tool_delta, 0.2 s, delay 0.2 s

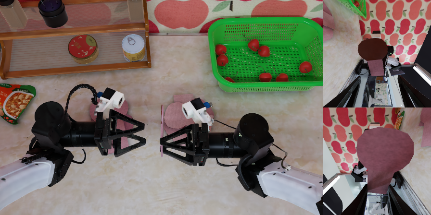R 8 632 246, -100 1 0, 1 100 -2, 43. L -52 627 272, 100 0 0, 0 -100 1, 78. Camera 848, 0 88 48, 100 0 0

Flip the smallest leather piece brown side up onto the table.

R500498500500500500489 L500500500500500500499
